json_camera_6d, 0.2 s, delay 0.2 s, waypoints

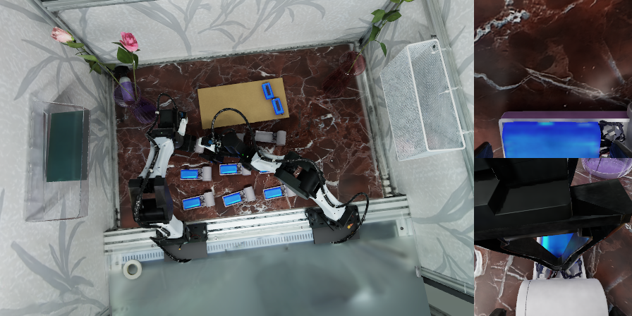R -140 -45 1101, -89 -10 45, 19 -97 17, 74. L -228 -65 1094, 4 1 100, 98 19 -4, 86. Camera 1103, 0 -16 -99
{"right": {"position": [-0.140, -0.045, 1.101], "rotation": [-0.420, -0.236, -0.876, 0.193, -0.967, 0.168], "gripper": 0.074}, "left": {"position": [-0.228, -0.065, 1.094], "rotation": [0.185, -0.983, 0.004, 0.982, 0.185, -0.045], "gripper": 0.086}}

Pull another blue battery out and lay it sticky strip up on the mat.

{"right": {"position": [-0.145, -0.050, 1.095], "rotation": [-0.404, -0.235, -0.884, 0.207, -0.965, 0.163], "gripper": 0.073}, "left": {"position": [-0.229, -0.062, 1.100], "rotation": [0.183, -0.983, 0.000, 0.982, 0.182, -0.041], "gripper": 0.086}}
